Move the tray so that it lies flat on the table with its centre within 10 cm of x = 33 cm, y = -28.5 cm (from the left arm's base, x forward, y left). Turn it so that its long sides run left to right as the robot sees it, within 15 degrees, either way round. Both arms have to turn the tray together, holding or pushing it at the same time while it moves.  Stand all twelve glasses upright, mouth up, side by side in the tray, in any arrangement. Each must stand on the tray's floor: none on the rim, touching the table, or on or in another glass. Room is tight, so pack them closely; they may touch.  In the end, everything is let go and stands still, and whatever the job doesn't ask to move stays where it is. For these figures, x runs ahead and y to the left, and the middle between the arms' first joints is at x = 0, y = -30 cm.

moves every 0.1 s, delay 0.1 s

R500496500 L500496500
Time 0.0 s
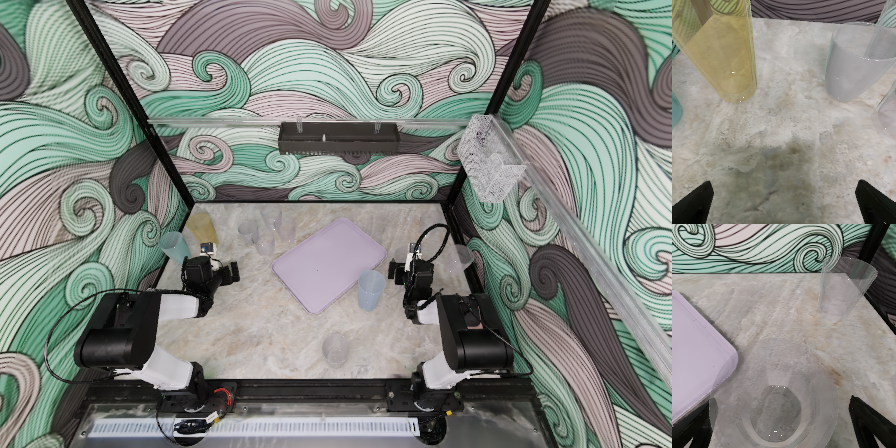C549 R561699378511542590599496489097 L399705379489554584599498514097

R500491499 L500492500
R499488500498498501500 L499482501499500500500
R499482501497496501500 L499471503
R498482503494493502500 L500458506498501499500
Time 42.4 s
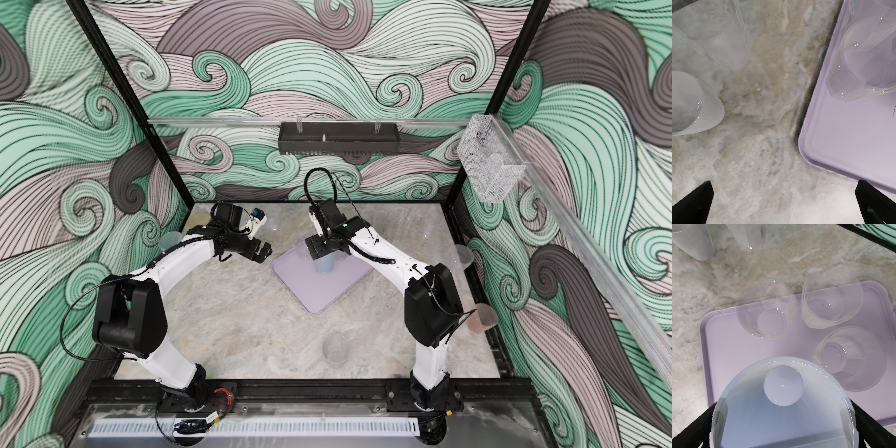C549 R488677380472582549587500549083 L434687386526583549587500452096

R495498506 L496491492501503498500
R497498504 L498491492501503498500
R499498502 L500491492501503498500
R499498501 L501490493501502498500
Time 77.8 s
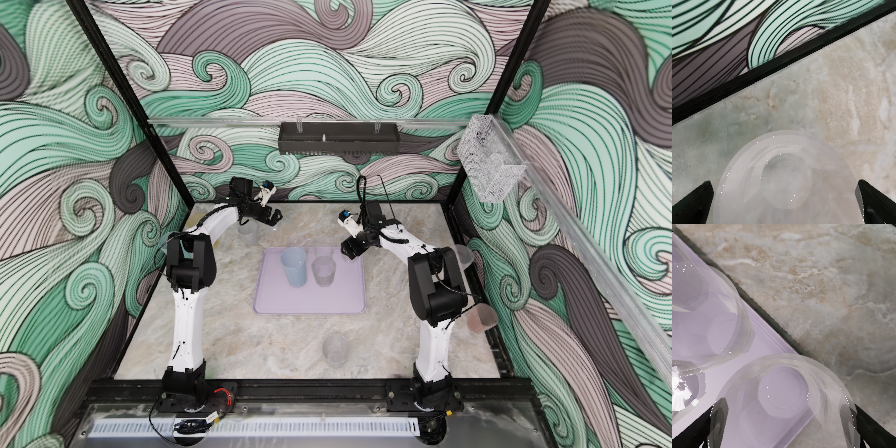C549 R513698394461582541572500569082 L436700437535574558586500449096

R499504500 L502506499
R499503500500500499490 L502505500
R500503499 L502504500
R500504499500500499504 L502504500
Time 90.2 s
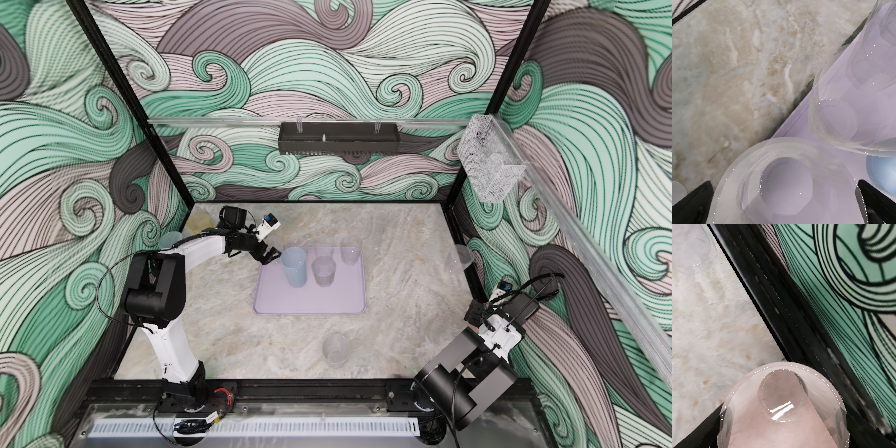C549 R612703331530582548586499448072 L443699396551575542564499423096

R494474501500497500500 L496475494
R482468504500493500500 L494467494500499500500
R470468507499490501500 L492459496501497500500
R459478509498487502500 L489460498501495501500
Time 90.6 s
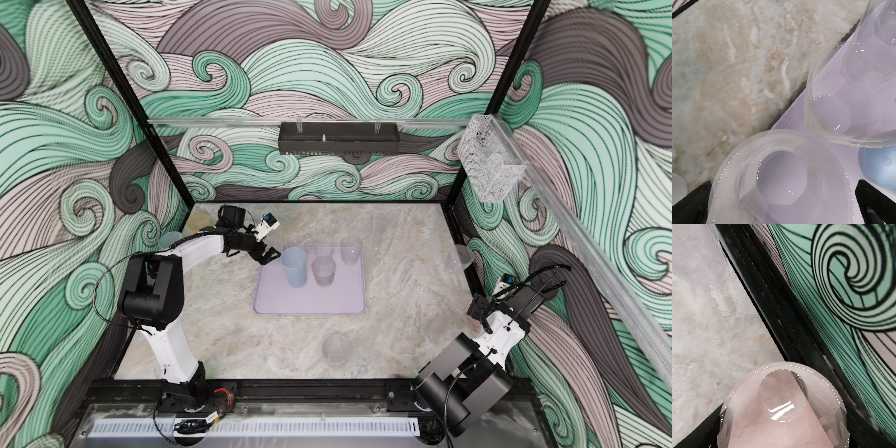C549 R610693334530580552588498453072 L442696394551576541564498423096

R454487509497486503500 L486466499500494501500
R455495507497488504500 L485473500499493501500
R456498507497488503500 L483479501498492501500
R457498508498488502500 L483480502499492501500
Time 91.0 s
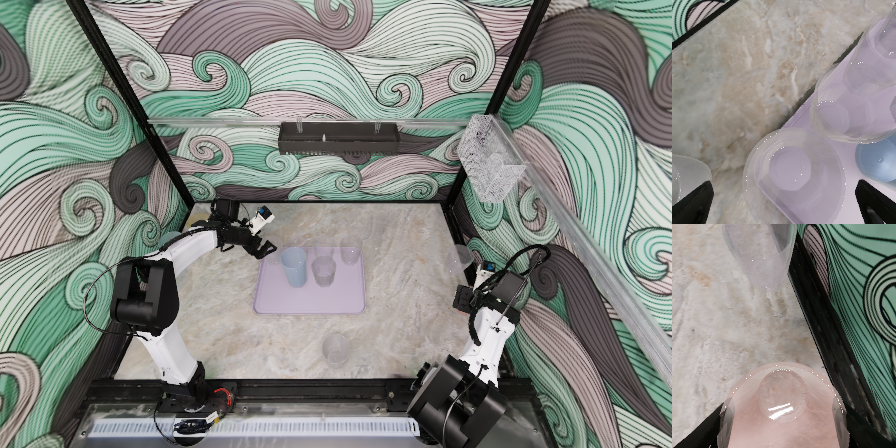C549 R596689339519581555595499469072 L439690395548576543568499427096

R457498509498488502500 L484479503500491501500
R457500510498487501500 L484479505500491501500
R459502510498487501500 L484479506500491501500
R462502509499487501500 L484480507500491501500
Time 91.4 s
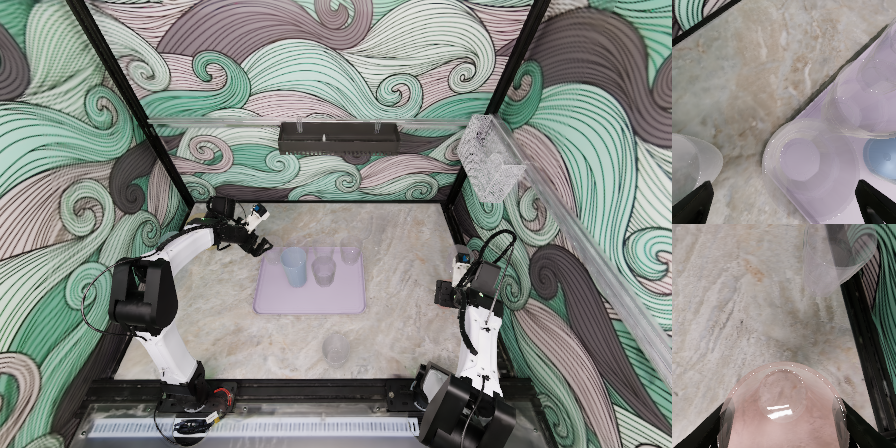C549 R581688345509582557599499486072 L435688396544578545573498432096

R463502510499487501500 L484484507500491501500
R462503511499487500500 L484487506499491501500
R464503511499487500500 L485489506499492501500
R465501514500487500500 L485491507499491501500
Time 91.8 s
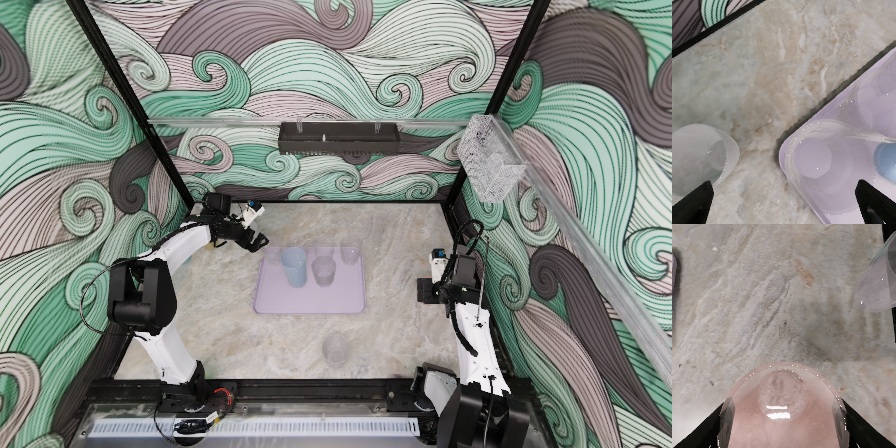C549 R567690348498583556600500504072 L431686399540578549578499438096

R466499517501487500500 L485494508498491501500
R466496518502487500500 L486497508498491501500
R465496519503486500500 L485499509497491501500
R464496519504486500500 L485502509497491501500
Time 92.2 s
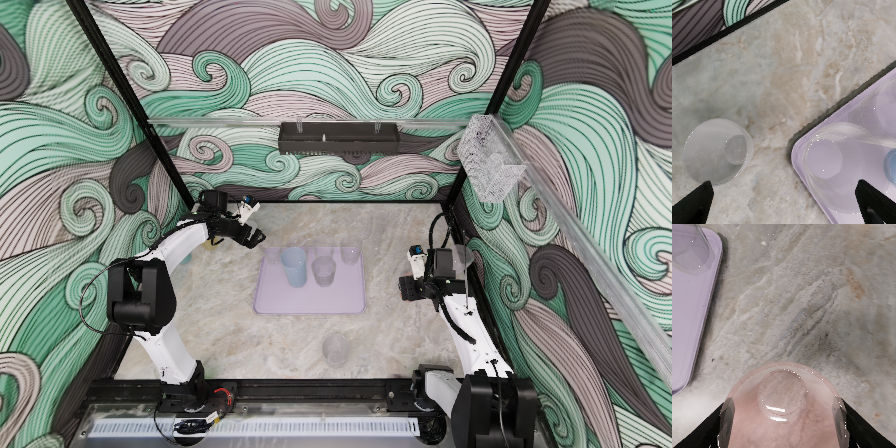C549 R555691352488584553598501521072 L427685401535578551582500443096

R464497519503486500500 L485503509497491501500
R462497520503486500500 L485503509497491501500
R461496521504486500500 L485502510497491501500
R460496522504486500500 L485501511497491501500
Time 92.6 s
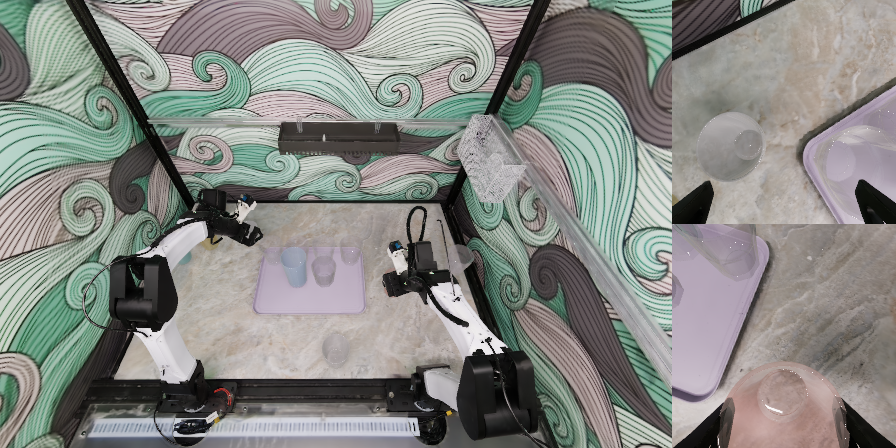C549 R542692357480584550593500537072 L424687404531579552586500450096

R460496522504486501500 L484502510497491501500
R460496523503486501500 L484503510497491501500
R460496521503487501500 L484504509497491501500
R470496516503489501500 L488503507497493501500
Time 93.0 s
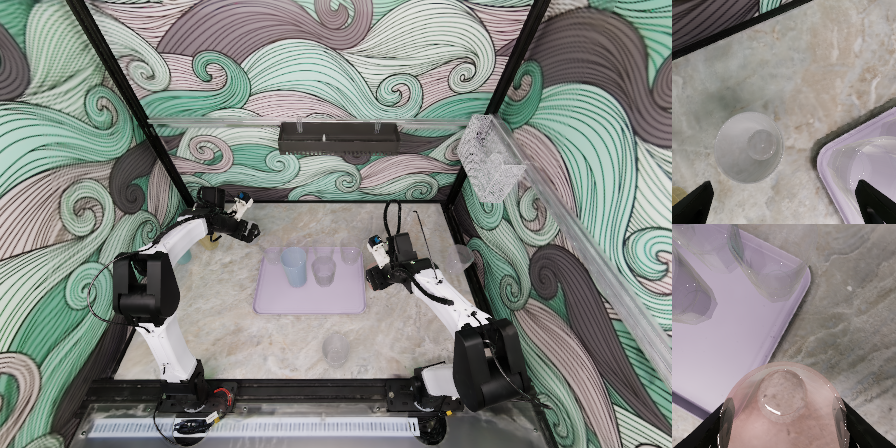C549 R529692363473584547587500549073 L420688407526580553590500456096

R474496513503491501500 L489502506497494501500
R478497511503492501500 L489501507498495500500
R476497511502492501500 L489501507498495500500
R478497510502492501500 L489502505498495500500
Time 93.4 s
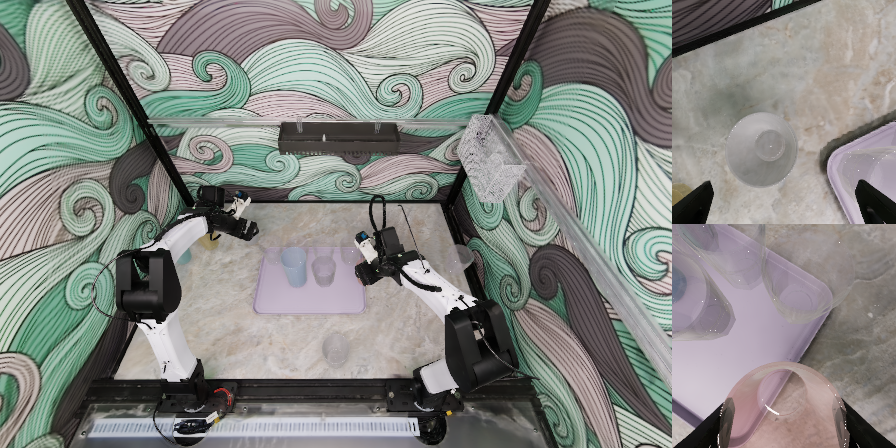C549 R522692367470584546583500555073 L418689409524581554592499460096

R482497509502493501500 L491502505498495501500
R488497506502495502500 L493500503498496501500
R489497504502495502500 L494499504499497501500
R489497504502495502500 L494499503499497500500
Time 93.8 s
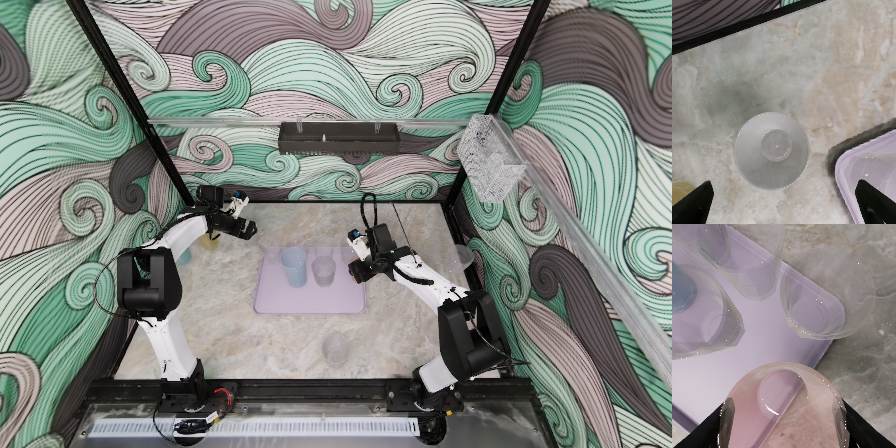C549 R518692368468583545581500558073 L416690410522581554592500462096

R487497505502495501500 L493500503498497500500
R487497506502495501500 L493500504498497500500
R487497506501495501500 L493500504498497500500
R490498505501496501500 L494500502498497500500
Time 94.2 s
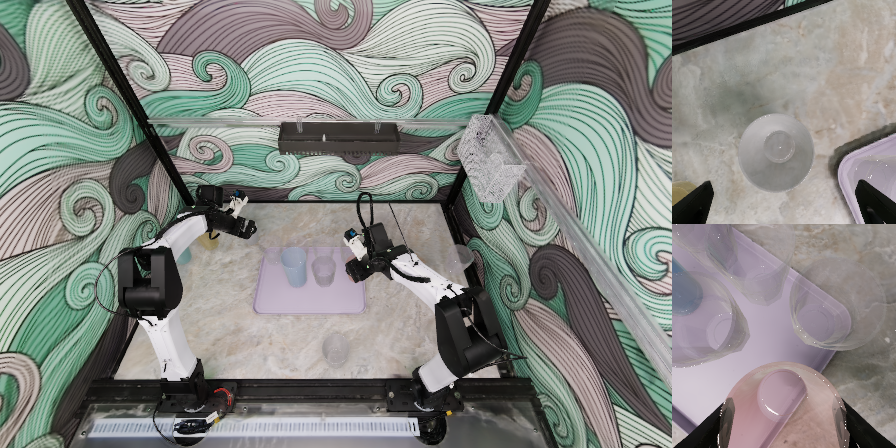C549 R515692370467583545580499560073 L416690411522581554593499463096

R493498503501496501500 L495500501
R496499501501497501500 L496499501
R496498501501497501500 L496499501
R497498501501497501500 L496499501
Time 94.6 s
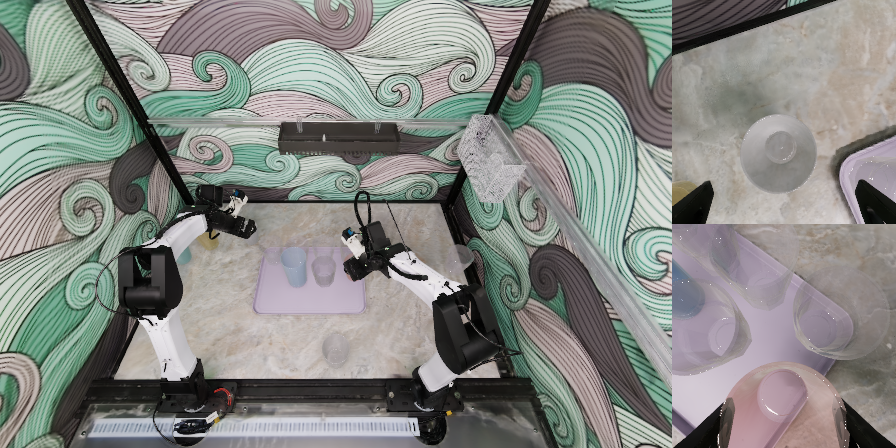C549 R515692370467583544580499561073 L415690411522582554593499464096

R496498501501497501500 L496500500
R497498501501497501500 L497501499
R497499501 L499501499
R498499501
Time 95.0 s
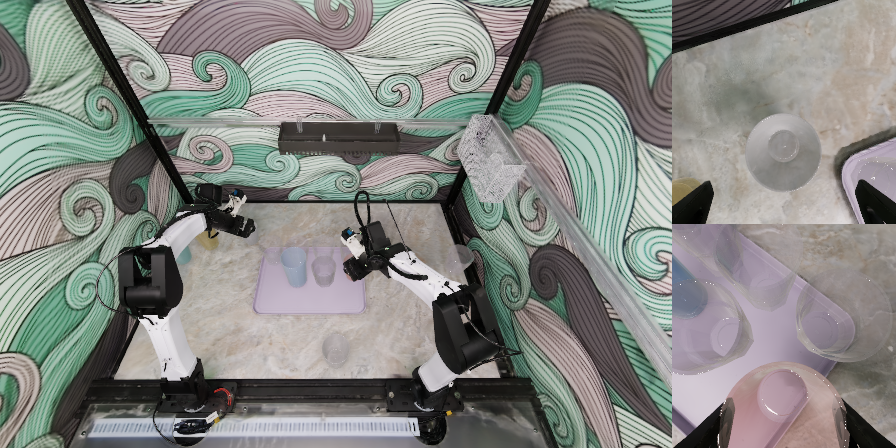C549 R514692370465583544578499562073 L414690411520582553594499465096

hold
hold
hold
hold
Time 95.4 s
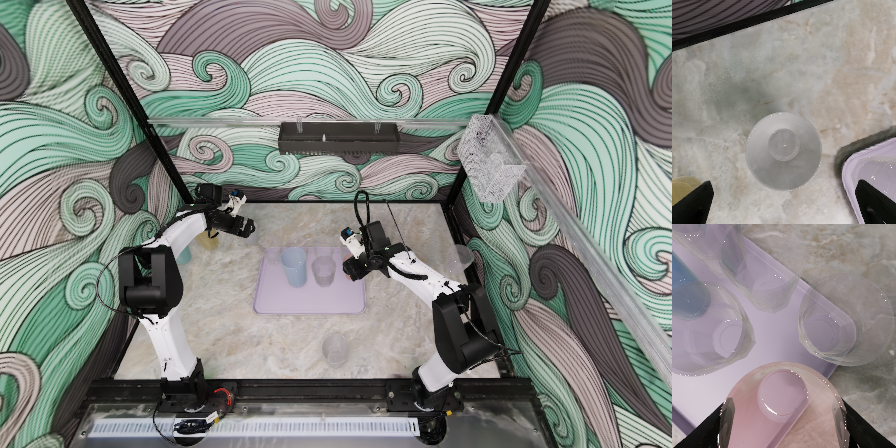C549 R513692370465582544578499563073 L414690411520582553594499466096

hold
R500503501 L500510499501501500492
R499506502 L500520498501501500492
R498512502 L502530500501501500495
R497515502 L503533502
R498517500 L504529506
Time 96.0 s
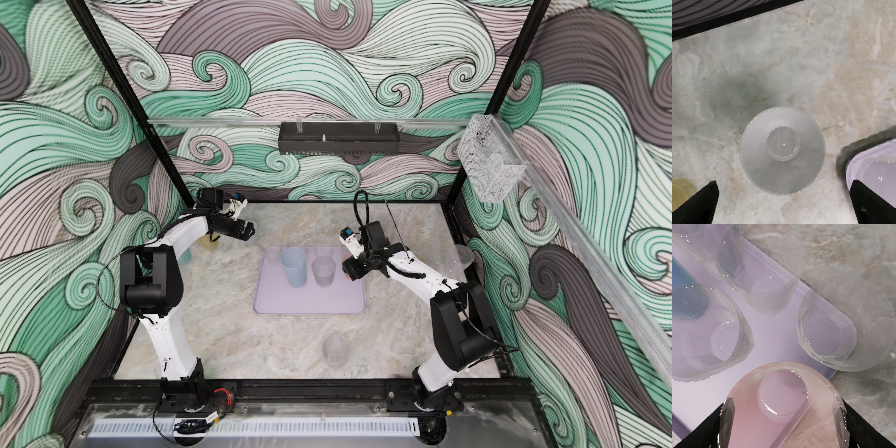C549 R513693372464582545578499563073 L414696410520583552594499466089

R499516497 L504520506
R500518495 L505513508
R501518494 L505509510
R501518494 L506508510
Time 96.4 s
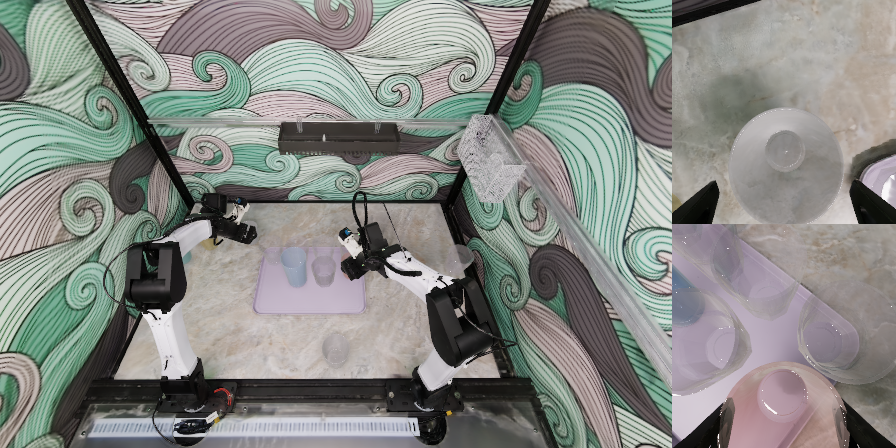C549 R512695373464581546577499564073 L414702412520583552594499466089

R502517493 L507505511
R502516494 L508501512
R502514494 L507498510
R502515493 L506498510
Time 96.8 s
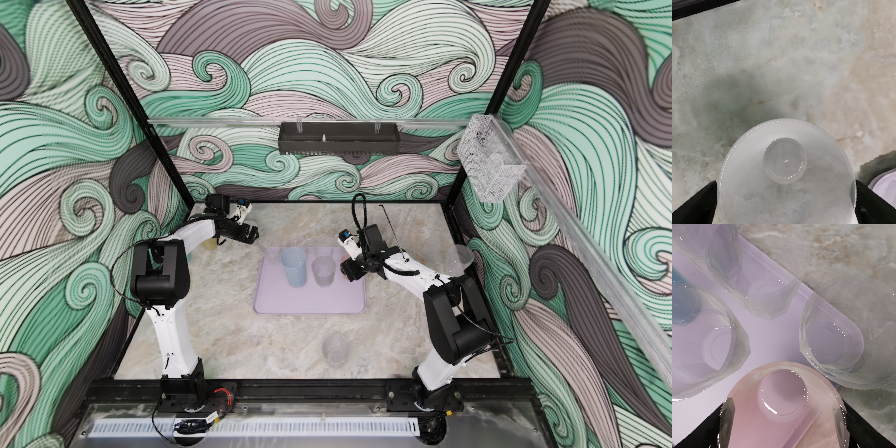C549 R512697373464581546577499564073 L415704415520583552594499466089

R503516492 L505499510
R503516492497501499500 L504499509
R503515492497501499500 L504500506
R503513493497501499500 L504501502
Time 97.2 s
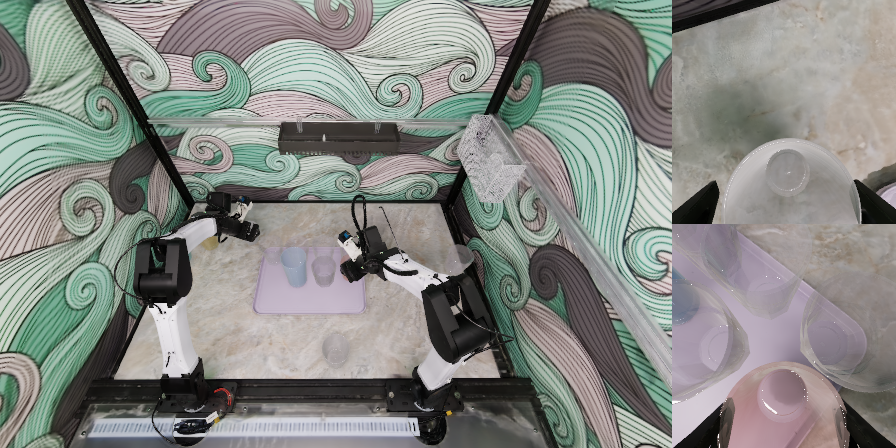C549 R511699373463581546577499564073 L415704417520582553594499466089

R503511492 L504500501
R503511492497501499500 L504500501
R503511492497501499500 L504500501
R503511492497501499500 L504500501
